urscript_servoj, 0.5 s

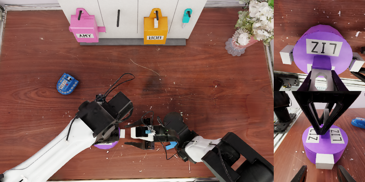R joints 42 109 26 60 -48 -16, 199 26 58, 0 97 -26, 100 -1 -4, 50. L joints -45 98 76 -73 1 -48, 198 106 100, -10 7 -99, 5 -100 -7, 28. Camera 159 2 859, 24 -1 -97, -2 -100 1
servoj([0.7294, 1.8984, 0.4475, 1.0534, -0.8414, -0.2754]) # right
rq_move(123) # right
servoj([-0.7807, 1.7148, 1.3199, -1.2781, 0.0108, -0.8388]) # left
rq_move(180) # left

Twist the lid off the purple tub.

servoj([0.7303, 1.8967, 0.4517, 1.0703, -0.8260, -0.2600]) # right
rq_move(134) # right
rq_move(255) # left
